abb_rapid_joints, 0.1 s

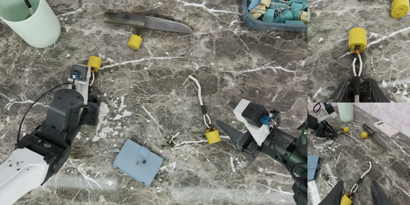R joints 7 65 31 -3 -38 -26, 296 -165 153, 55 68 -48, 78 -63 0, 44. L joints -25 102 39 17 -9 -8, 377 153 19, 68 -16 -72, -23 -97 0, 36. Camera 225 4 768, 16 -2 -99, -1 -100 2
T_ROB_R: MoveAbsJ [6.6,65.0,31.2,-3.3,-38.0,-25.6], vmax, fine, tool0;
T_ROB_R: g_MoveTo 43.9;
T_ROB_L: MoveAbsJ [-25.0,102.0,39.4,17.0,-8.6,-8.3], vmax, fine, tool0;
T_ROB_L: g_MoveTo 36.4;

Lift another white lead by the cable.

T_ROB_R: g_MoveTo 45.9;
T_ROB_L: g_MoveTo 30.9;
